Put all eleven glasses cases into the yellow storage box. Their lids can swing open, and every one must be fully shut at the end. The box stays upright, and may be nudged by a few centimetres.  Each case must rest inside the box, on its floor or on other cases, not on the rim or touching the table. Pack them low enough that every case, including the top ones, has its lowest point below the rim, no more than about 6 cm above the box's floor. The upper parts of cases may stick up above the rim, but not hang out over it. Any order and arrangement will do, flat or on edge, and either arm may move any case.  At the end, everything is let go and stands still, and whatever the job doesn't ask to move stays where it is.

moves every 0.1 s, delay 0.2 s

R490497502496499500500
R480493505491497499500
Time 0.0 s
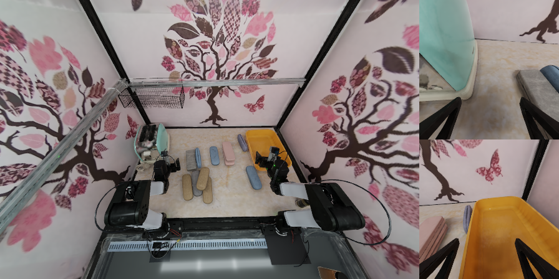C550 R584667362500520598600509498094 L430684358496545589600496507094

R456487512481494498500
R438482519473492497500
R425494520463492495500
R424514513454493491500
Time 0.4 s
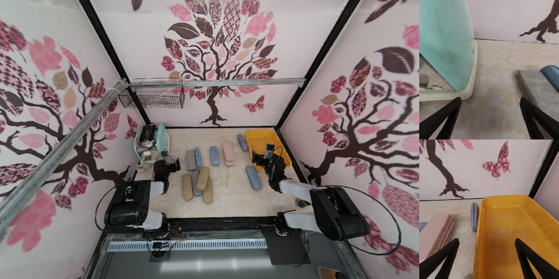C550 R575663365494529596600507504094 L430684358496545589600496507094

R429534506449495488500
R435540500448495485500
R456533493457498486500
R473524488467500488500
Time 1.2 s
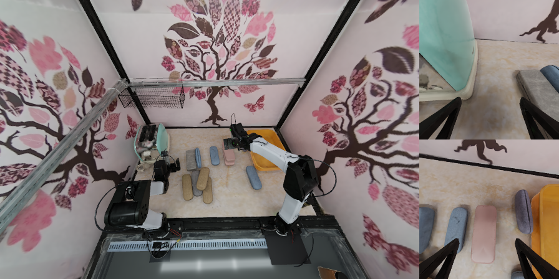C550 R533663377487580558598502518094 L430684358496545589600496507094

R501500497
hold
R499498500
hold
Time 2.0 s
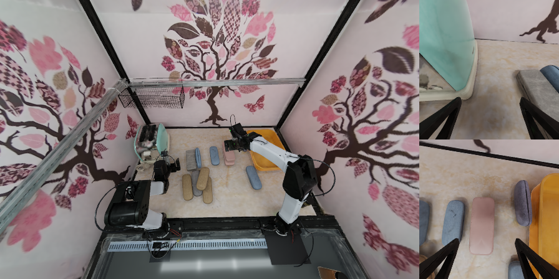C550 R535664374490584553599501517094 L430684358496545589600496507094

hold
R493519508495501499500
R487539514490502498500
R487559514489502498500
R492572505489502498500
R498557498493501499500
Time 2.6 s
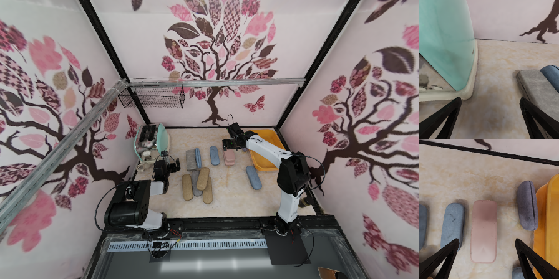C550 R532670378491586550599501516094 L430684358496545589600496507094

R499540500
R499521501
R499510502
R500506501
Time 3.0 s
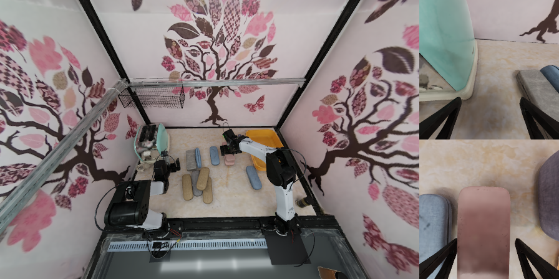C550 R531688378494591541599499515094 L430684358496545589600496507094

R501507499
R502506497
R502504498
R501502499
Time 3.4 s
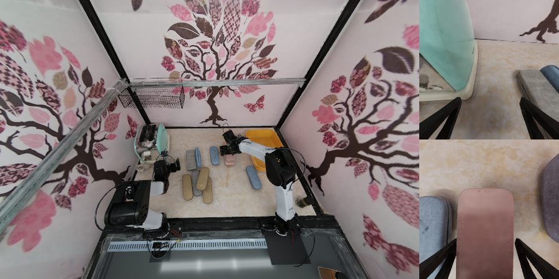C550 R530689379493590543599500515094 L430684358496545589600496507094

hold
R501500500500500500460
R501500499500500500460
R501500499500500500460
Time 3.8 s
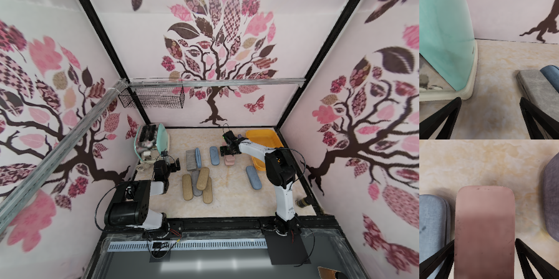C550 R530690379493590543599501515085 L430684358496545589600496507094

R501500499500500500460
R501500499500500500460
R501500499500500500460
hold
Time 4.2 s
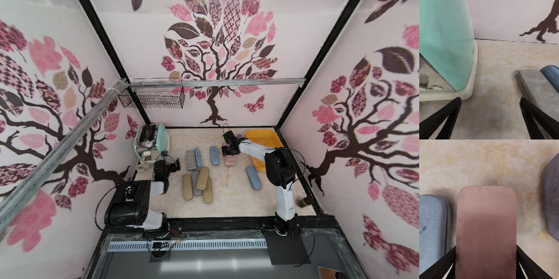C550 R530690379493590543599501515069 L430684358496545589600496507094

hold
R501491499
R501481499
R503458499500502500490
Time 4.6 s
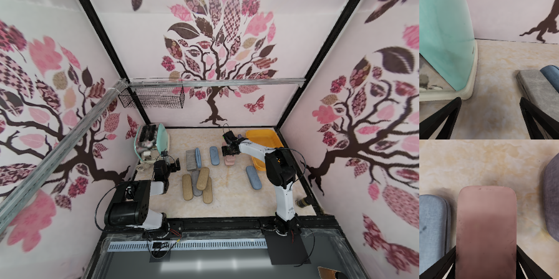C550 R530690379493590543599501515069 L430684358496545589600496507094

R505435498500503500490
R519428496501513500490
R534429493503523501490
R557448484503537499490
R575468481501547497490
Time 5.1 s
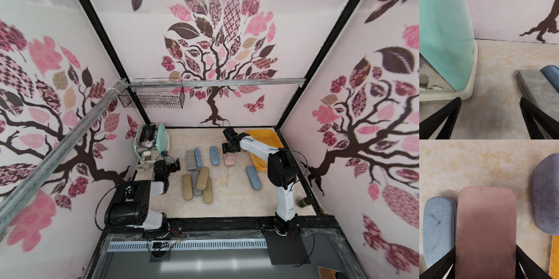C550 R532680377495591541599501510069 L430684358496545589600496507094

R585482479500554496490
R588489476500557496490
R586488475501558496490
R585484474502557496490
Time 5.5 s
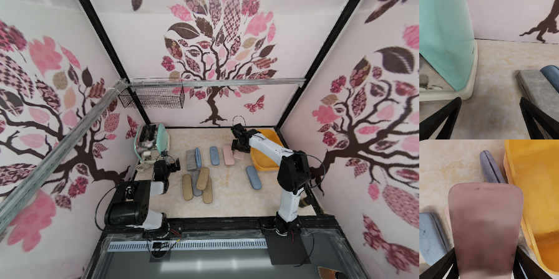C550 R554673371517592536592498462069 L430684358496545589600496507094

R584481474502557496490
R584482472501557496490
R581483470500555495490
R577482471500553495490
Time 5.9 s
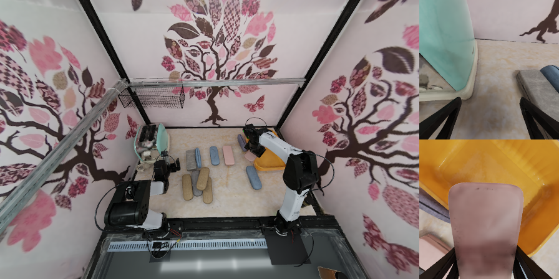C550 R579673365534592519557496418069 L430684358496545589600496507094

R558482478500541495490
R543484483500531495490
R523489488498517495490
R512492491497509496490
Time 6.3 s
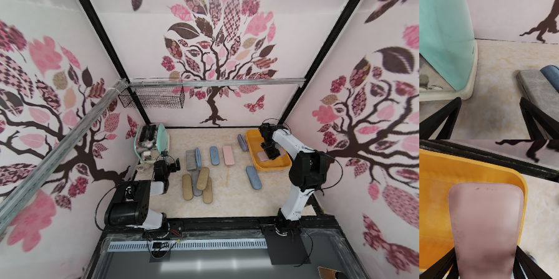C550 R599671359539592502512497401069 L430684358496545589600496507094

R507492494497504496490
R506491496498502496490
R506490497498501496490
R506490497498501496490
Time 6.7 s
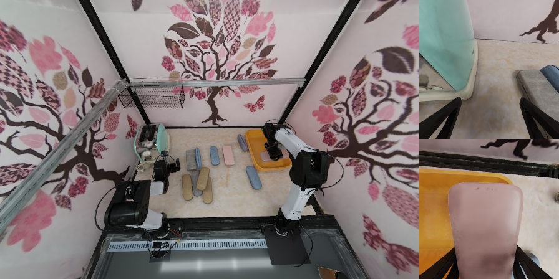C550 R600671358540592499506496400069 L430684358496545589600496507094

R506492497498500496490
R504495497498500497490
R503499497
hold
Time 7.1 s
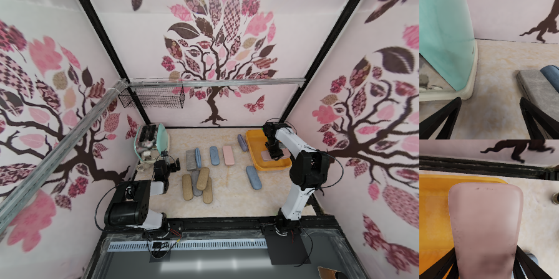C550 R601669358542591498505495400069 L430684358496545589600496507094

hold
hold
hold
R499509501500500508490
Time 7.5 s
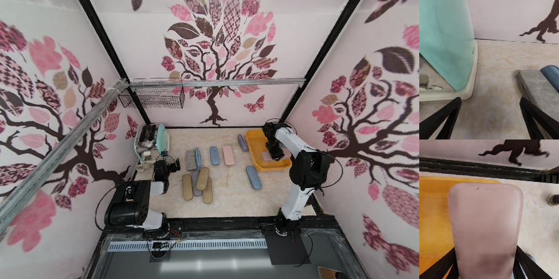C550 R602669357543590496505494400069 L430684358496545589600496507094

R499519501499499515490
R498542500499499519490
R496564500499498520490
R492567500500497515490
R490558507502497511490
R491539512505497507490
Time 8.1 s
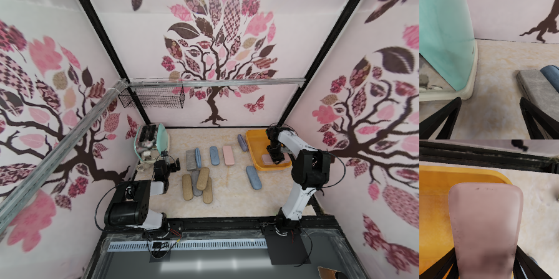C550 R604680354531595492504490401069 L430684358496545589600496507094

R494527512506498506490
R495521508505498505490
R496520505503499504490
R496518503502499504490
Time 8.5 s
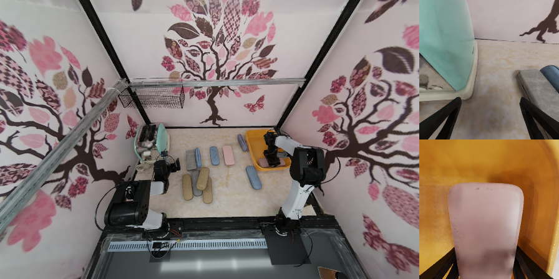C550 R602692356527596494505492400069 L430684358496545589600496507094

R496516501501499504490
R496512499501499504514
R496509499500499504508
R496508498500499504506
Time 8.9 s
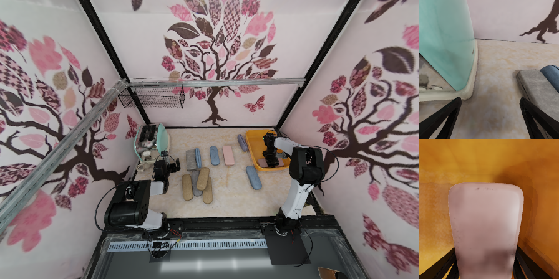C550 R602695357527596495505494400069 L430684358496545589600496507094

R496508498500499504500
R496508498500499504500
R496508498500499504500
R497507497499499503500
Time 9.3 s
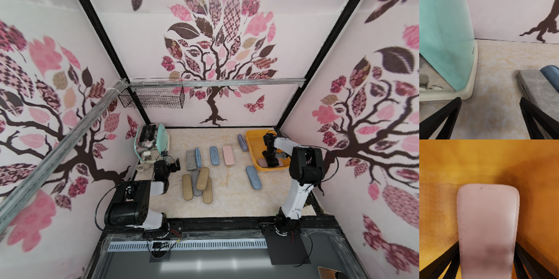C550 R602695357527596496505494400076 L430684358496545589600496507094

R498502498
R499498498
R499479498
R499461498
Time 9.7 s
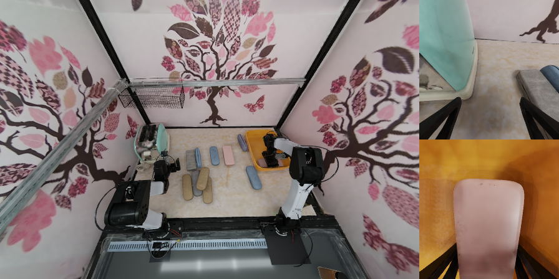C550 R602697357525597496506495400076 L430684358496545589600496507094

R499434498
R500412499
R492408498502495500500
R484415493500489499500
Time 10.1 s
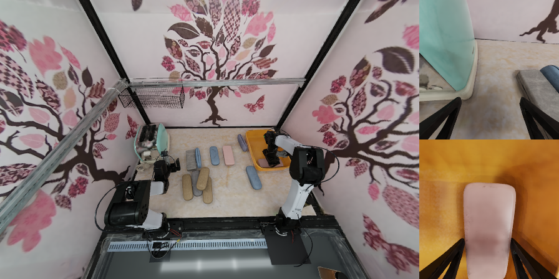C550 R601685359524597496506494400076 L430684358496545589600496507094

R463444490498475497500
R445467493497463494500
R431482498500454493517
R430486504504450492517
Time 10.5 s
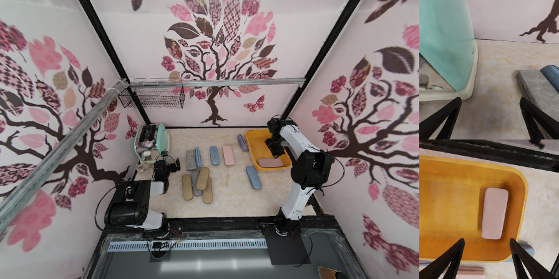C550 R596667361524597502519498402076 L430684358496545589600496507094

R433486510507449493510
R434484517511448494500
R432483521513448496500
R430484521514447497500
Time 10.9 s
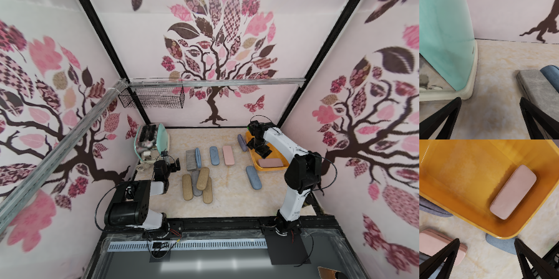C550 R568667362523596516570495429092 L430684358496545589600496507094

R428490521514447499500
R425497522514446500500
R432508520512452502500
R438517519511457503500
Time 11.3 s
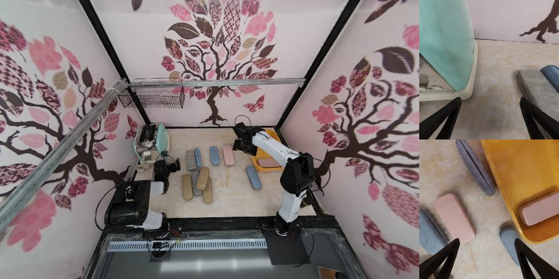C550 R550667365514594530595496468092 L430684358496545589600496507094

R456516516508471503500
R470510513507481503500
R480499511506490504500
R485493508506494504500
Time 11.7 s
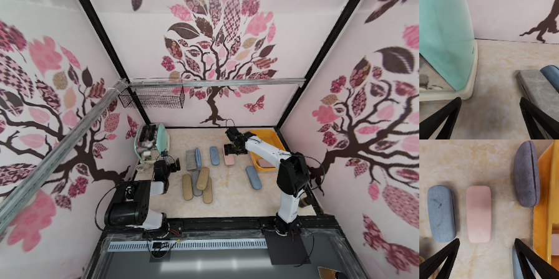C550 R536674367499593538600498506092 L430684358496545589600496507094

R487492506505496503500
R489493504504497503500
R490494504503498503500
R490494503503498503500
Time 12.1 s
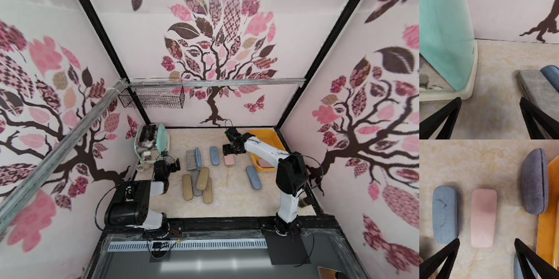C550 R534674369496592540599499511092 L430684358496545589600496507094

R491494503503499502500
R494495502503499502500
R496495502
R499496502
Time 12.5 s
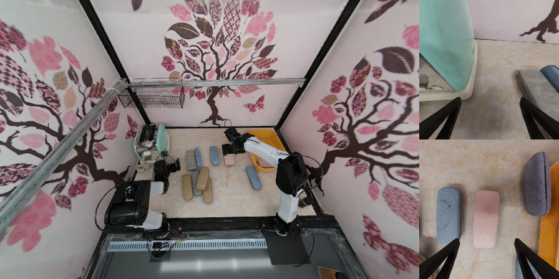C550 R532674369494591541599500513092 L430684358496545589600496507094

R501497500
R501497500
R502498499
R502498499
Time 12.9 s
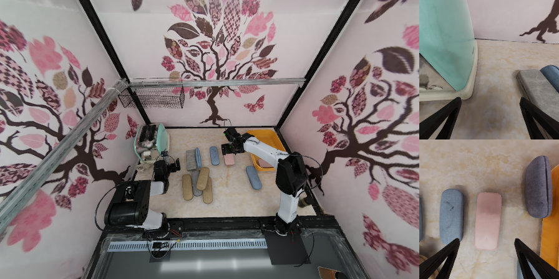C550 R531673370493590542599501513092 L430684358496545589600496507094

R501498499
R501497500
R501496500
R501497500
R501497500
R501498500
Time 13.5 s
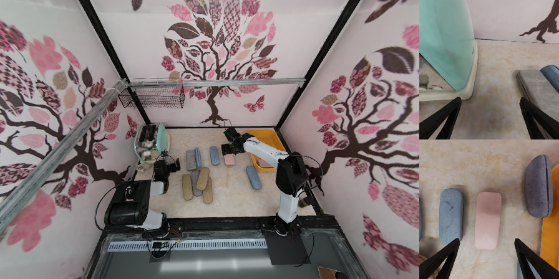C550 R531673370493590542599501513092 L430684358496545589600496507094

hold
hold
hold
R500519508499503499500
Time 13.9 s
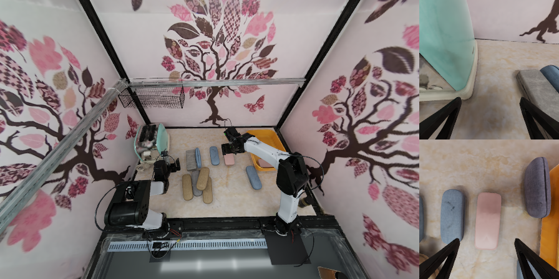C550 R531673370493590543599501513092 L430684358496545589600496507094

R499537517499505499500
R498557519499505499500
R499574517499505499500
R502567511499505499500
R502550511501504500500
R501526513503504501500
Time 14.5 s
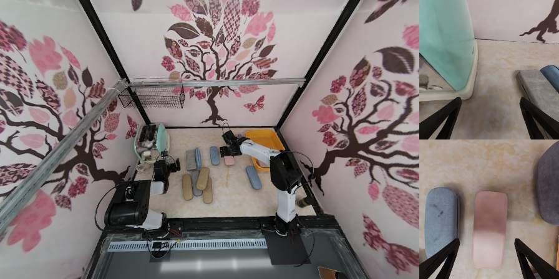C550 R530690372495592540599500512092 L430684358496545589600496507094

R501514513503504501500
R503512509501503500500
R505513506500503499500
R505514504499503498500
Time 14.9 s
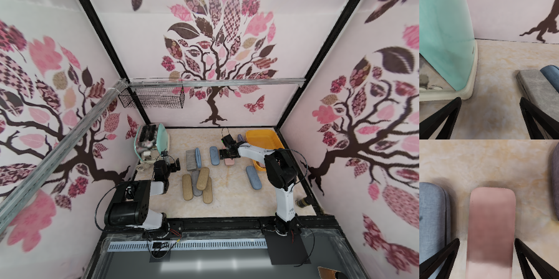C550 R529693374493590543599502511092 L430684358496545589600496507094

R505514503499503498500
R505513502499503498460
R504508502499502499460
R502502502500501499460
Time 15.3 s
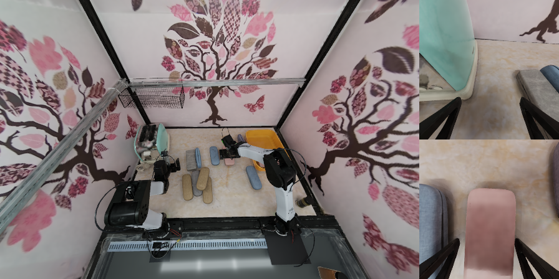C550 R529695374494590543599502510083 L430684358496545589600496507094

R501502502500501500460
R501501501500501500460
R501501502500501500460
R501502501
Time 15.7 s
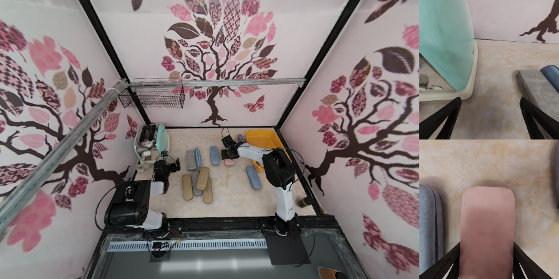C550 R530696374495590543600501509069 L430684358496545589600496507094

hold
R500492501
R500482501
R509457501500505500490
R516433500500510500490
R536413500501523501490
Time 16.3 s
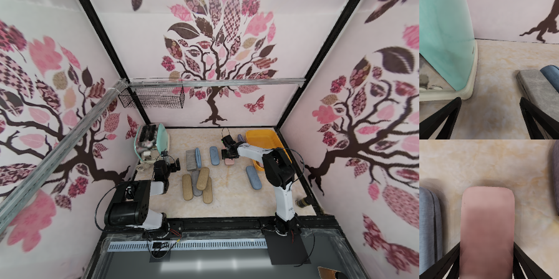C550 R531695375497591541600500507069 L430684358496545589600496507094

R554400498502535501490
R571413493502544501490
R581433488501550500490
R584462482498552499490
